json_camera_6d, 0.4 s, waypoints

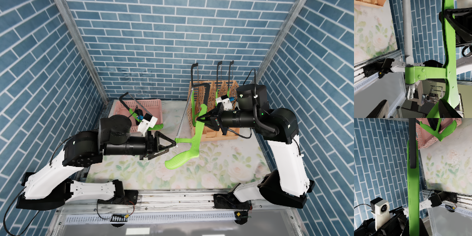R 87 6 539, -81 3 59, 45 68 58, 8. L -27 97 495, 90 11 43, 43 -48 -77, 59. Camera 882, 5 -62 -78
{"right": {"position": [0.087, 0.006, 0.539], "rotation": [0.385, -0.731, 0.564, 0.449, 0.682, 0.578], "gripper": 0.008}, "left": {"position": [-0.027, 0.097, 0.495], "rotation": [-0.123, -0.870, 0.477, 0.428, -0.480, -0.766], "gripper": 0.059}}

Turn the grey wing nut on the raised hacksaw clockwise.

{"right": {"position": [0.087, 0.006, 0.539], "rotation": [0.385, -0.731, 0.564, 0.449, 0.682, 0.578], "gripper": 0.000}, "left": {"position": [-0.030, 0.096, 0.494], "rotation": [-0.127, -0.866, 0.483, 0.427, -0.487, -0.761], "gripper": 0.060}}
